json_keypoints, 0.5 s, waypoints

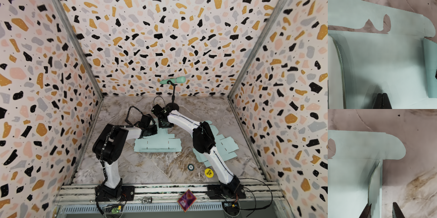R 414 13 44, 33 -12 -94, 2 -99 13, 24. L 389 99 16, 47 -42 -78, -6 -89 45, 0. Camera -129 63 868, 65 -3 -76, -2 -100 2
{"right": {"points": [374.6, 27.0, 156.5, 414.0, 34.8, 41.2, 414.7, -9.2, 47.1]}, "left": {"points": [333.3, 150.0, 109.1, 388.6, 90.5, 20.3, 389.8, 108.4, 11.3]}}

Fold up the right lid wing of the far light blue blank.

{"right": {"points": [376.2, 27.9, 153.8, 415.0, 35.7, 38.2, 415.5, -9.3, 44.3]}, "left": {"points": [331.6, 151.8, 102.3, 384.2, 92.8, 11.5, 384.9, 110.6, 2.5]}}
